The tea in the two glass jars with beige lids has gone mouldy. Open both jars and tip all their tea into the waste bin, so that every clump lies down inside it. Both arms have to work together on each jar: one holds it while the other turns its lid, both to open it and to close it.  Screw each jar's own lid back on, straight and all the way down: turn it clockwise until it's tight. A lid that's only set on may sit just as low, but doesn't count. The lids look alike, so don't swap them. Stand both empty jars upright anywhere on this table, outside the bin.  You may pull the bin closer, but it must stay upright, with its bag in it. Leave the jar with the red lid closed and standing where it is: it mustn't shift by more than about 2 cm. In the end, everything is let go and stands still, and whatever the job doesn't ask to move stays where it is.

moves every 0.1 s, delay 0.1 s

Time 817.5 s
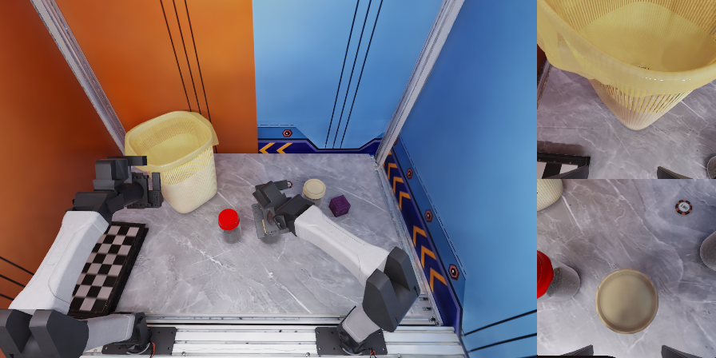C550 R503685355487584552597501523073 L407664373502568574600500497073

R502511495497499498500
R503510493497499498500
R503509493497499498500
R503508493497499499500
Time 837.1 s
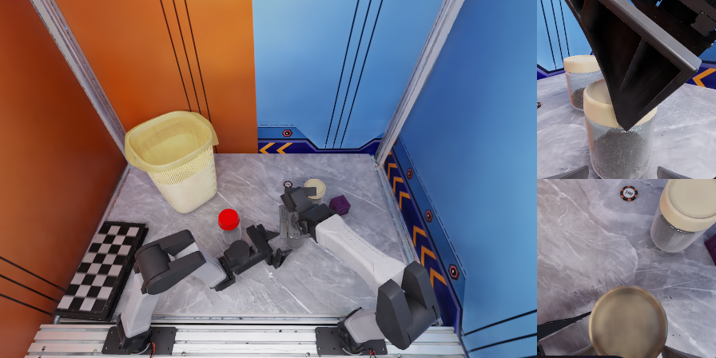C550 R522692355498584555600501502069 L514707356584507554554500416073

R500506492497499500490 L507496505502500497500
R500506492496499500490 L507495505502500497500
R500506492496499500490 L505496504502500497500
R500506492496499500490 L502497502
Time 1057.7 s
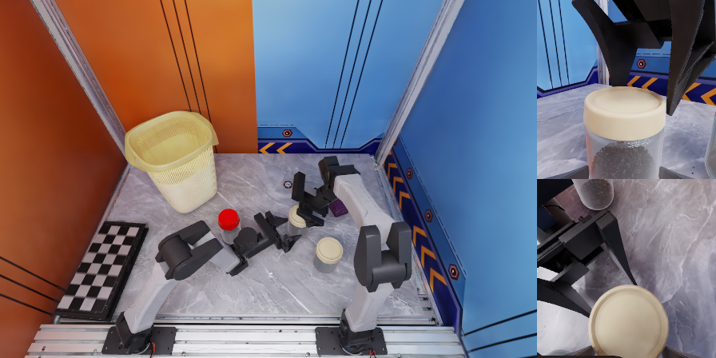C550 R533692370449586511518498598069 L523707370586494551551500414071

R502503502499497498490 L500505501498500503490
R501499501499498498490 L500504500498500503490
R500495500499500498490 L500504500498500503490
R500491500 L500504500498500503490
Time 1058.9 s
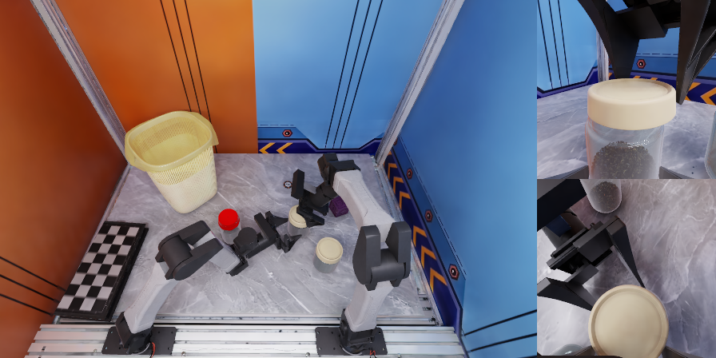C550 R533687367450586505517504599069 L523707370586494551551500414071

R502479510506500499490 L500504500498500502490
R502482510506500499490 L500504501498500502490
R502484511506500499490 L500504501498500502490
R501485511506500499490 L500504501498500502490
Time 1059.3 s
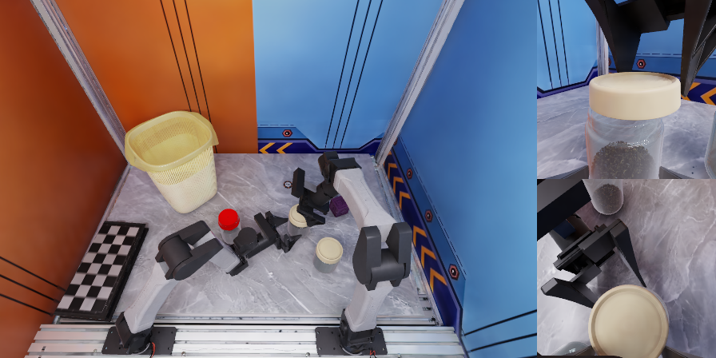C550 R533686367450586505517504599069 L523707370586494551551500414071

R501485512506500499490 L500504501498500502490
R501486512507500499490 L500504501498500502490
R502489510506500499490 L500504500498500502490
R502494506504500499490 L500504500498500502490
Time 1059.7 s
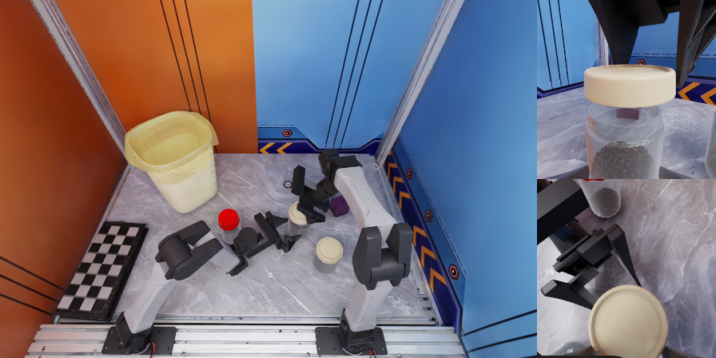C550 R533684369450586507517502599069 L523707370586494551551500414071

R502495505503501499490 L500504501498500502490
R502496504503500499490 L500504501498500502490
R502497503 L500504500498500502490
R503498502 L500504500498500502490
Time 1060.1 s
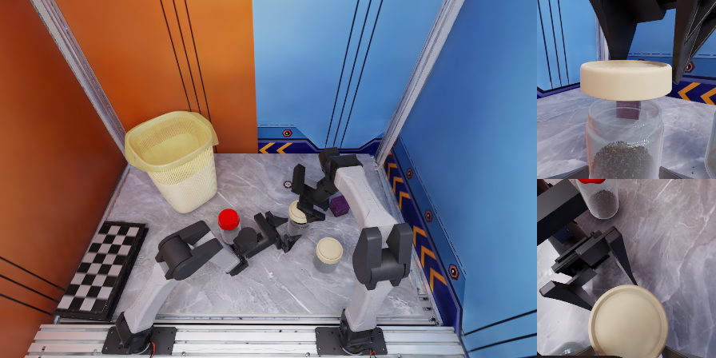C550 R533683369450586508517500599069 L523707370586494551551500414071

R502498502 L500504501498500502490
R501498502 L500504501498500502490
R501498502 L500504501498500502490
R501498502 L500504500498500502490
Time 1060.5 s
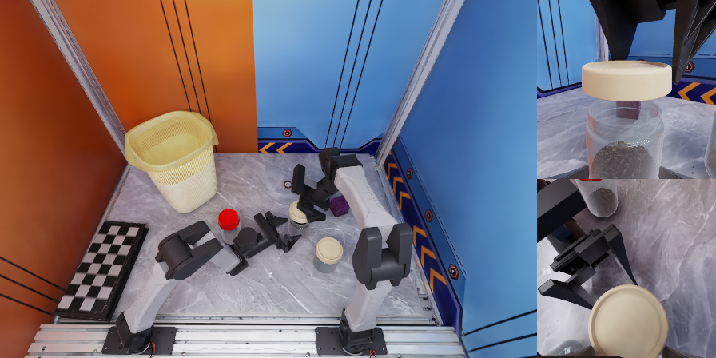C550 R533683369451587508517500599069 L523707370586494551551500414071

R500498502 L500504501498500502490
R499498501 L500504501498500502490
R499498501 L500504501498500502490
R500498501 L500504500498500502490
R500498501 L500504500498500502490
L500504501498500502490
L500504501498500502490
L500504500498500502490
L500504501498500502490
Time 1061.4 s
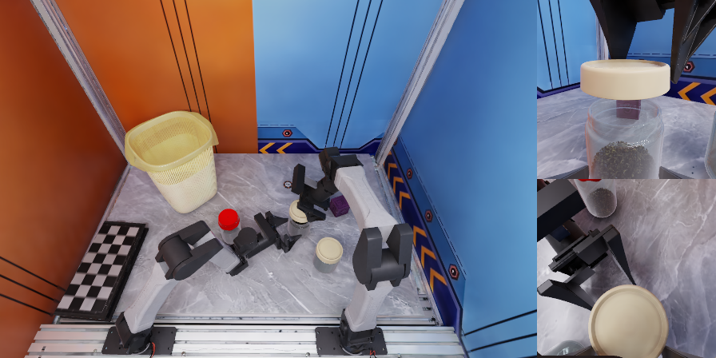C550 R533683370451586509517499599069 L523707370586494551551500414071

L500504501498500502490
L500504500498500502490
L500504501498500502490
R508500501500503500490 L500504501498500502490
R517500501500506500490 L500504500498500502490
R530499502499510500490 L500504500498500502490
R542499503499514500490 L500504501498500502490
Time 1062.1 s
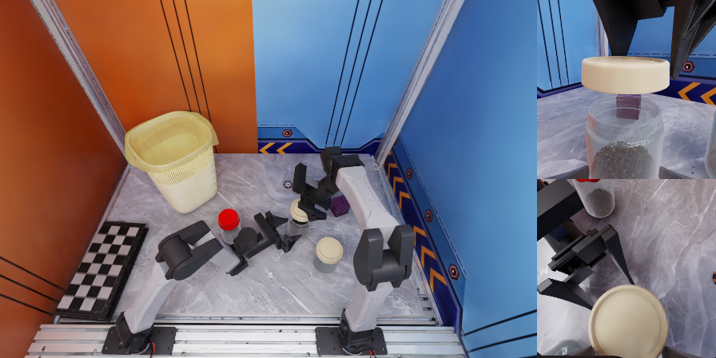C550 R536681371451586513520497598069 L523707370586494551551500414071

R536502501498512500490 L500504501498500502490
R536503499497511500490 L500504500498500502490
R536503498497511500490 L500504500498500502490
R532503497497510500490 L500504501498500502490
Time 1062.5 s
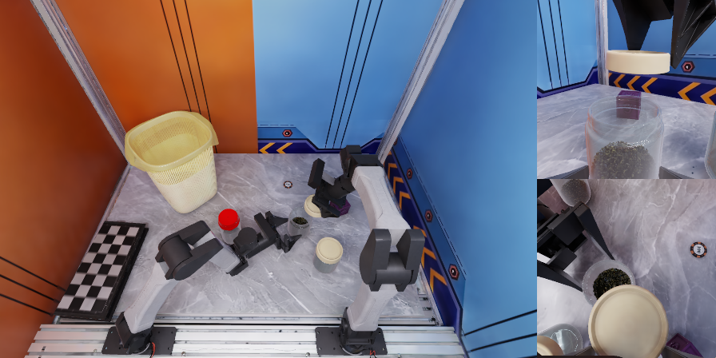C550 R549680373453586520533496594069 L523707370586494551551500414071

R536502497497512500490 L500501501498500502490
R537501497497512500490 L500499500498500502490
R531501497497510500490 L500499500498500502490
R529500498497509501490 L499493500498500502490
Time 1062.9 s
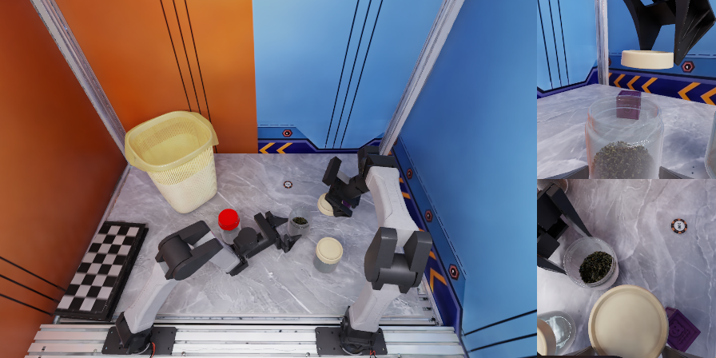C550 R562680373457586527546496589069 L523707370586494551551500414071

R524500498497508501490 L499487500498500503490
R516502497496506501490 L500477499497500502490
R508506494494503501490 L500468499496501501490
R502508494494501502490 L502454497494501497490
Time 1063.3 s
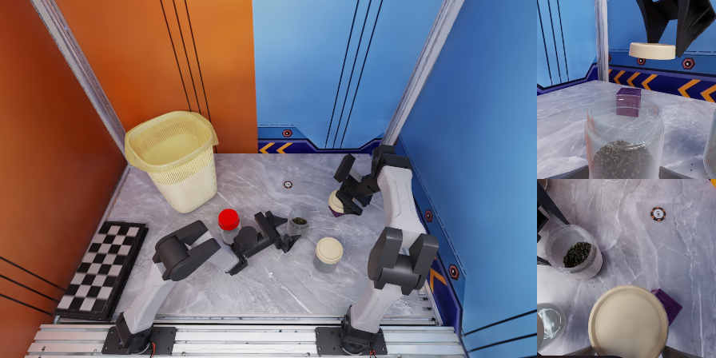C550 R567678374458586531551493586069 L523707370586500551551500414071

R500508494494501502490 L504439496492502493490
R500509493493501502490 L506434497492502490490
R500508493493501502490 L505421500492501486490
R500508494494501502490 L506422504497500484490
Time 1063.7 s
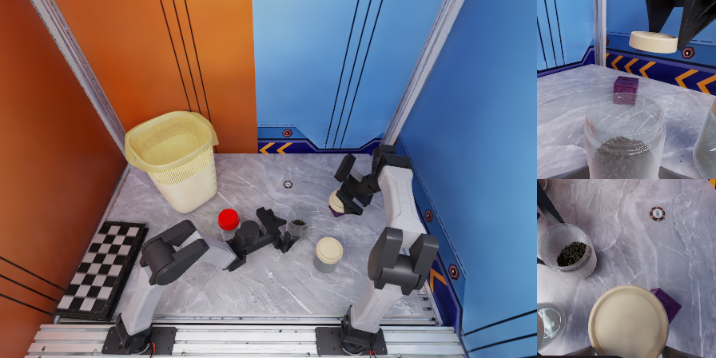C550 R566678373458586530551494586069 L521706367587513548550492414071

R501508495495501501490 L507424506501499483490
R501507497496501501490 L510425508506499481490
R500504498 L510426510508499481490
R500503499 L511426510508499481490
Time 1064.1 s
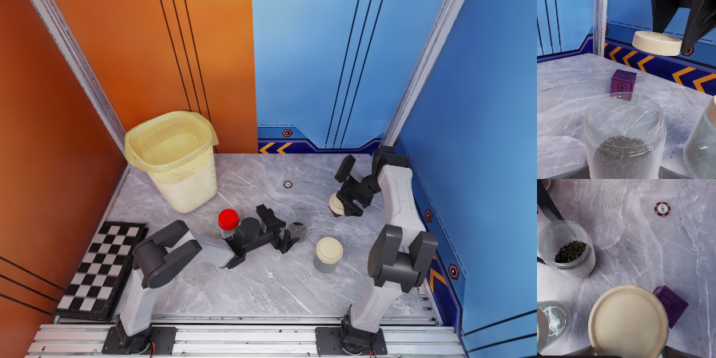C550 R567680372457587527551499586069 L521705365586517547550487414070

L511426510508499481490
L510427510510499482490
L510428511511499483490
L508417513508499482490
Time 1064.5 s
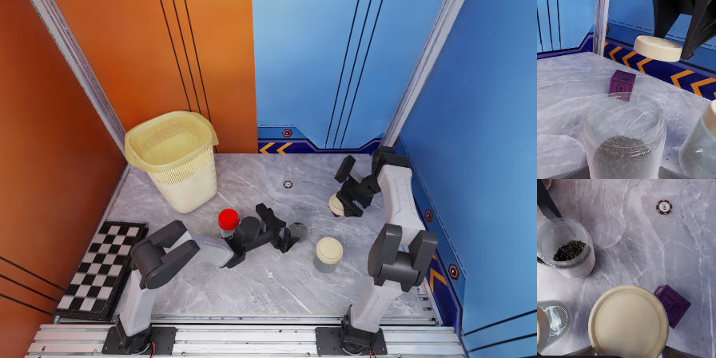C550 R567680372457587526551499586069 L522701365587516547550482415070

L504418512503499483490
L496427513497498486490
L490443514492497489490
L486458514488496493490
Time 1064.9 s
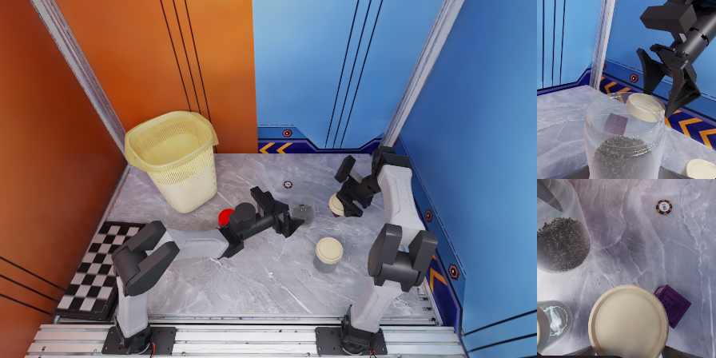C550 R567680372457587526551499586069 L522673370587501549548473417070

L485467514486496494490
L485467513486497495490
L486463513487497494490
L486459513487497493490
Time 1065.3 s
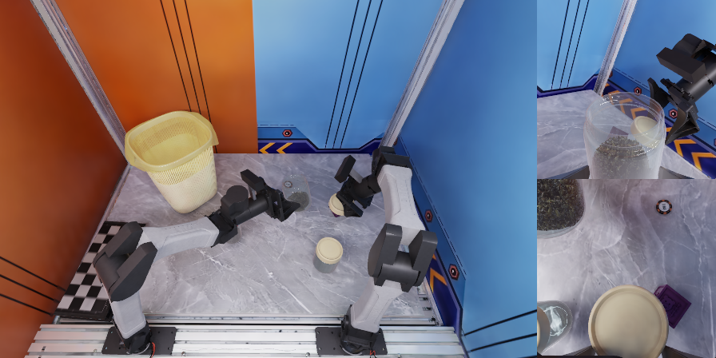C550 R567680372457587526552499586069 L517665374585505552550460423070

L485456513488497492490
L485456513488497492490
L482459514488496493490
L480462514489496494490
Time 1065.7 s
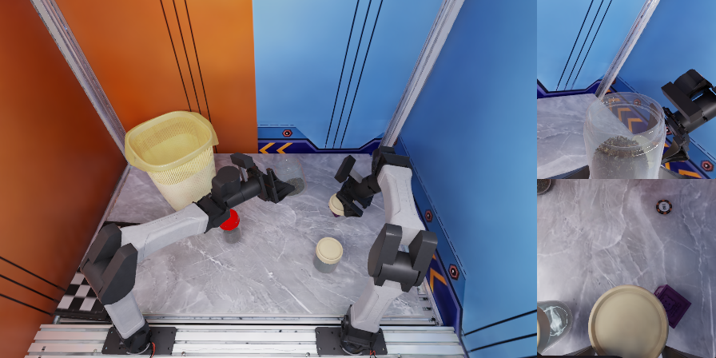C550 R567680372457587526552499586069 L511649380583506556550446433070

L479465514489497495490
L477467515490497496490
L475469516490497497490
L474470516491497498490
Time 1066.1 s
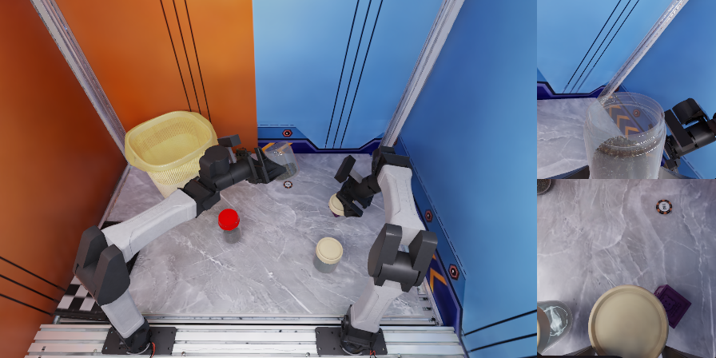C550 R566680372457587526552500586069 L505639385580510559551438440070

L473470515491497498490
L473470514491498498490
L474472514491498498490
L473478515490498498490
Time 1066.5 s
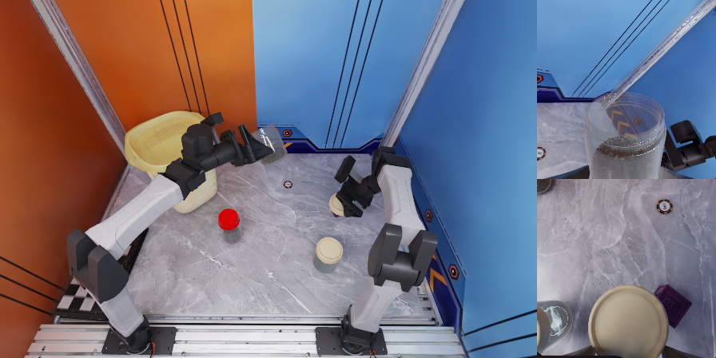C550 R567681372457587526552499586069 L493623390578512562551431448070

L473485517488497498490
L475495519487498499490
L474508523485497499490
L472520527483496499490
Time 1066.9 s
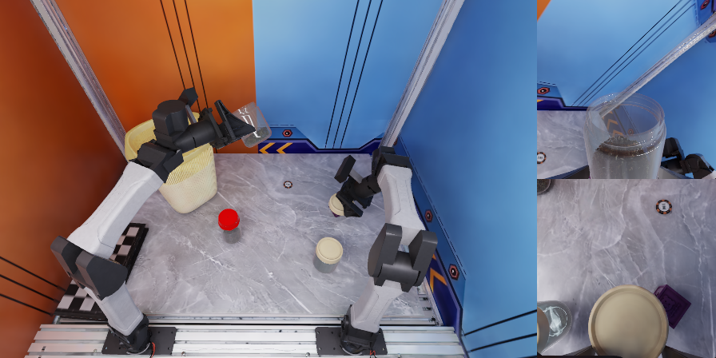C550 R567681372457587526552499586069 L483611392576511564550427453070

L473529529482496499490
L470532530482495498490
L469530530483495497490
L467526528485495496490
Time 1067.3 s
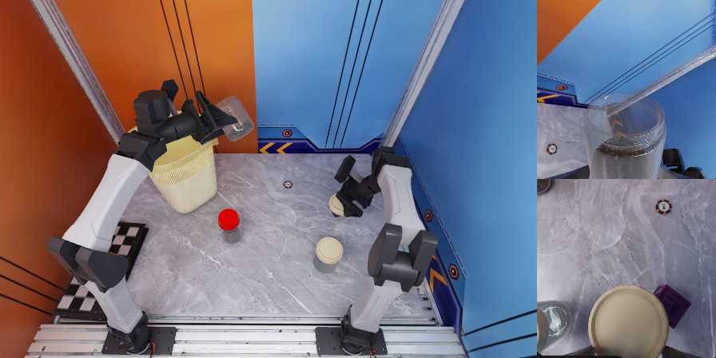C550 R567681372457587526552499586069 L470613398571519568551420468070

L465522527486495495490
L464521526487495494490
L465521525487495493490
L464521524486495493490
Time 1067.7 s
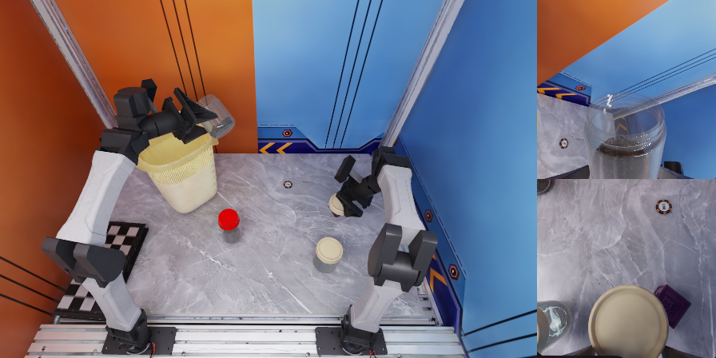C550 R567681372457587526552499586069 L455613403566523572548414483070

L464521523486495492490
L463521522486495492490
L461521520486495492490
L461521519486495491490
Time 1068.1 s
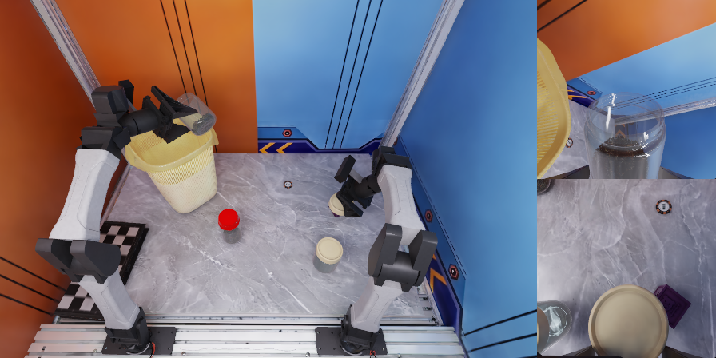C550 R567681372457587526552499586069 L442613406562525575543410495070

L461521518486495491490
L462520517485494488490
L465519516484495487490
L475520515486497488490
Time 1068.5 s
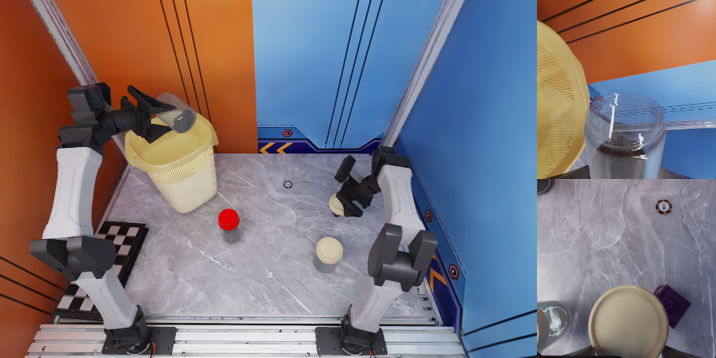C550 R567681372457587526552499586069 L429612407557527577534406508070

L486518514485498486490
L495517513482499483490
L502515512480499480490
L503513512479499478490
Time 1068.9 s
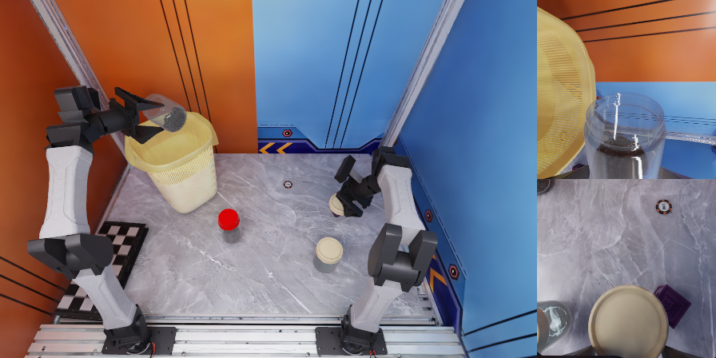C550 R567681372457587526552499586069 L425610407558529576521404520070

L503514512478498477490
L502513514478498477490
L501513515478498477490
L501513516477498477490
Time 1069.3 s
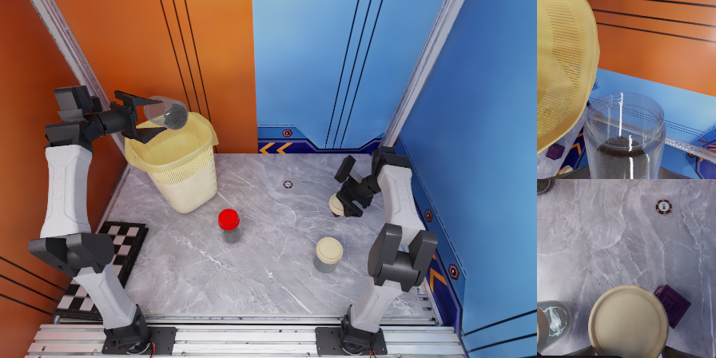C550 R567681372457587526552499586069 L427608405562530573499408539070

L501513516477498477490
L500514516477497477490
L500514516476497477490
L499515517476497477490
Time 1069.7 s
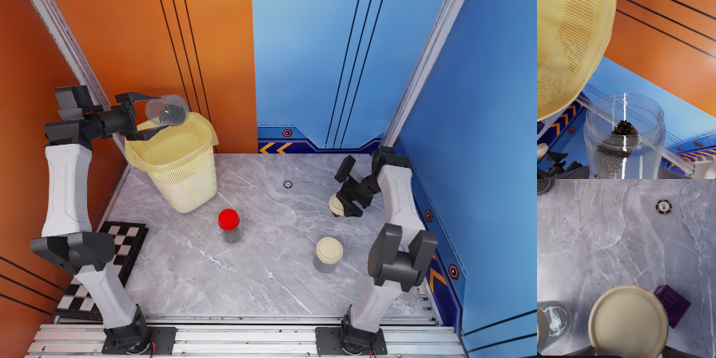C550 R567681372457587526552499586069 L428605405565530570479419554070

L499515517476498478490
L499515517477498479490
L498516518481499483490
L498519518484500486490
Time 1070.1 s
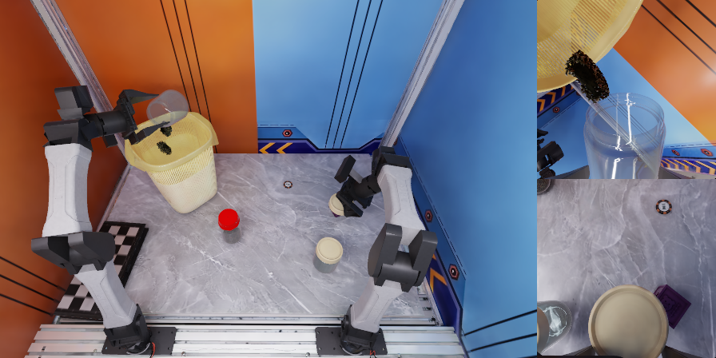C550 R567681372457587526552499586069 L428603405568530567466432565070

L498521518488500491490
L497523518491501494490
L497524518493501496490
L497524518494502497490
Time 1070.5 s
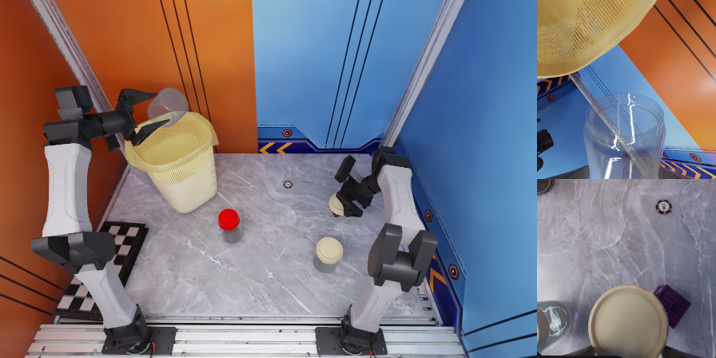C550 R567681372457587526552499586069 L428602405569530566461438568070

L497525518494502498490
L497524517495501499490
L497518514496500500490
L498508506
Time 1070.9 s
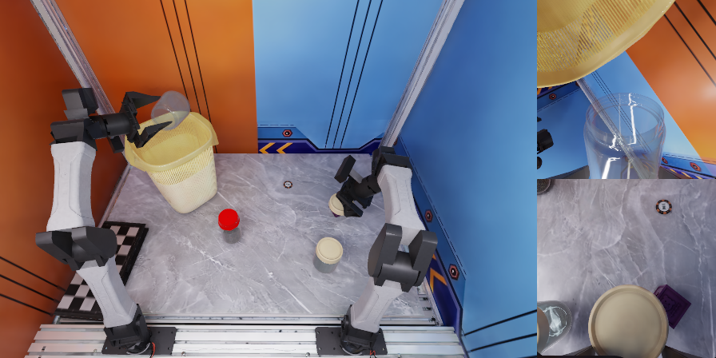C550 R567681372457587526552499586069 L428608410570532564461443572070

L500500500
L501496498
L501496497
L501496497
L501496498
L501496498
L501496498
L501497498
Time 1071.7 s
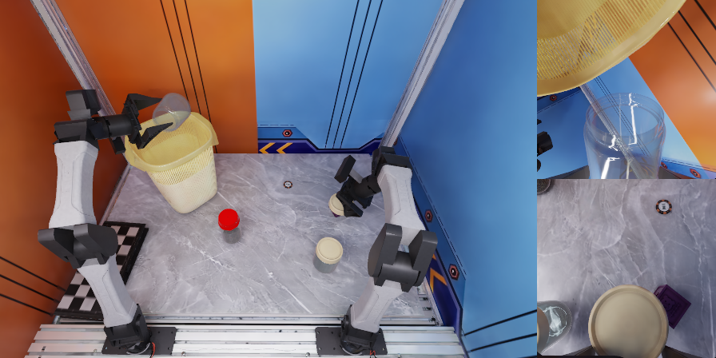C550 R567681372457587526552499586069 L428609410570532564461443572070

L500497498
L500498498
L500498498
hold
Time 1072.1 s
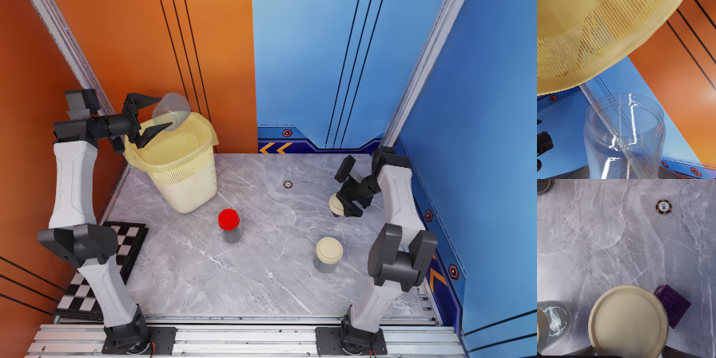C550 R567681372457587526552499586069 L428609410570532564461443572070

hold
L500500499502500502490
L500500499504501504490
L500502499509502508490
L499504500512502512490
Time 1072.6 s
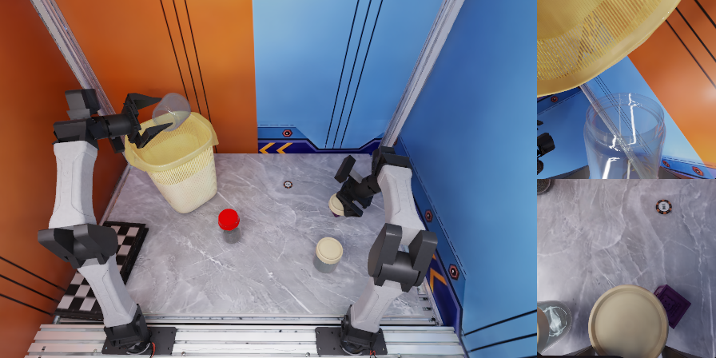C550 R567681372457587526552499586069 L428609409570532564463440571070

L498505500516503516490
L498506501519503519490
L497507501521503520490
L497507502522503521490
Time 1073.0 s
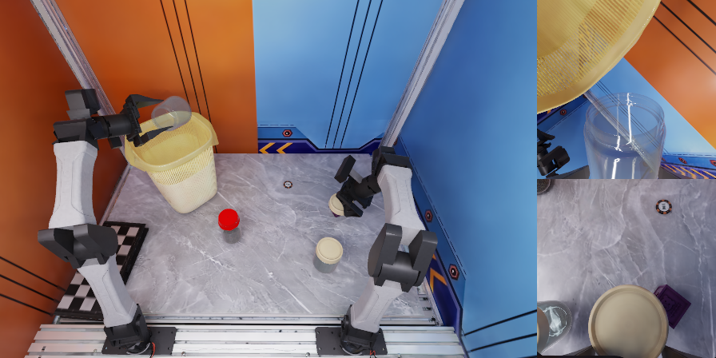C550 R567681372457587526552499586069 L428611409568533565476426563070

L496506502522503522490
L495503502523503522490
L495502502523504523490
L495502502523504523490
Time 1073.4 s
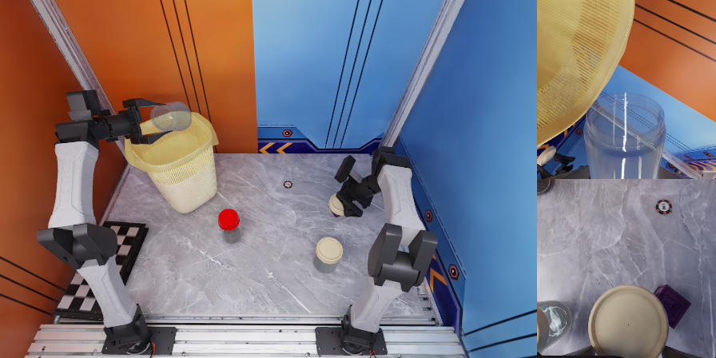C550 R567681372457587526552499586069 L427615410564534568494413549070

L494503502523504523490
L493502503523503523490
L497502503523504523490
L500502504523504522490
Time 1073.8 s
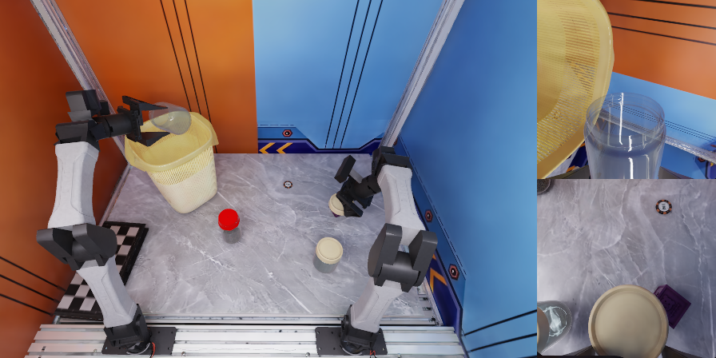C550 R567681372457587526552499586069 L425618410561534571514406532070

L516500503522506521490
L530500502522507519490
L530496501517506514490
L537494498516507511490
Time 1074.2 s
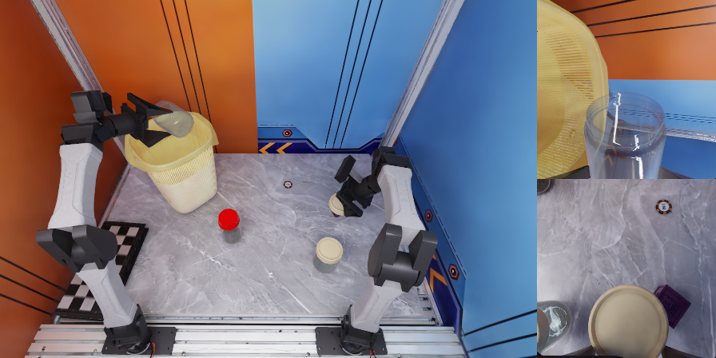C550 R567681372457587526552499586069 L431621410561533572532407516070

L536491499516506510490
L540492499516506510490
L544492498516506509490
L547492496516507508490
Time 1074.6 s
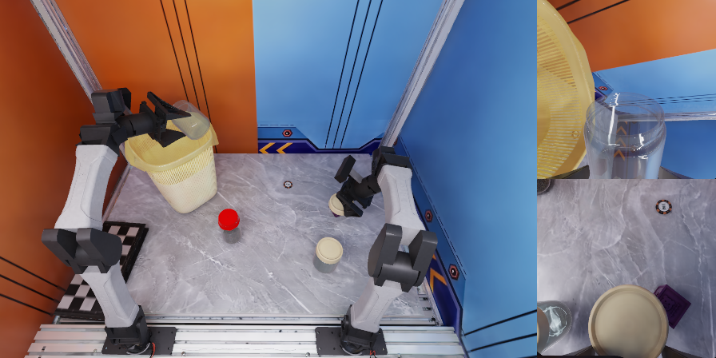C550 R567681372457587526552499586069 L444620409564531570541409502070

L545492495516506508490
L543490494516506508490
L542489493517505507490
L542488492517505506490
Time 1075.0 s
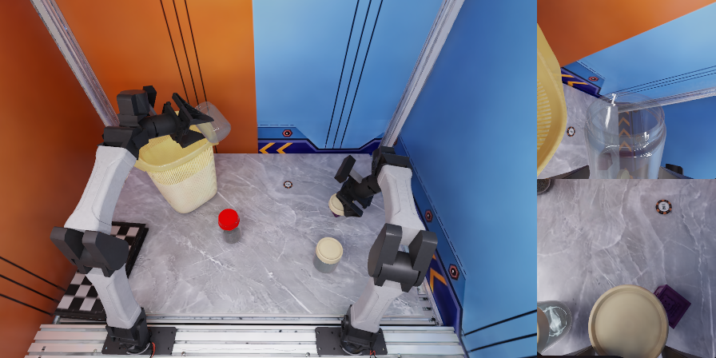C550 R567681372457587526552499586069 L459621406569529566547413489070

L542488490517505506490
L541487489518505505490
L541487488518505505490
L540491487518504504490
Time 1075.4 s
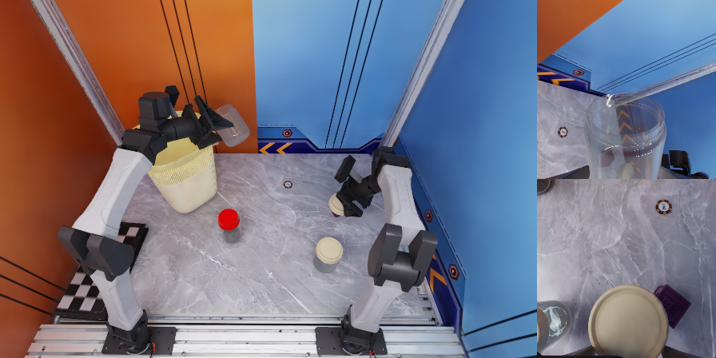C550 R567681372457587526552499586069 L475621400574526562551418473070

L540494487518504503490
L536496489517503502490
L533501490517502502490
L531506492518501501490
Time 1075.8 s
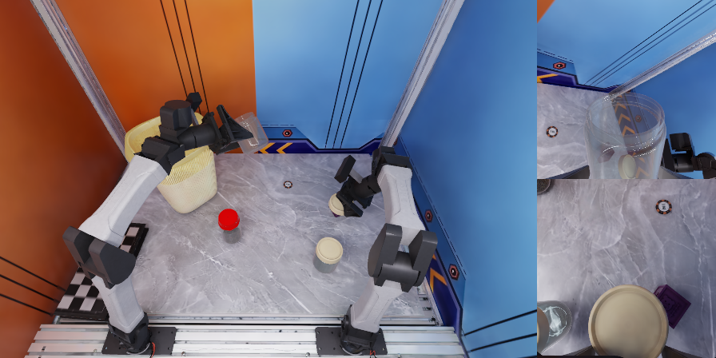C550 R567681372457587526552499586069 L486625394578524558552423463070

L529509491518501500490
L530509490518501499490
L530507490519501498490
L529505489520501497490
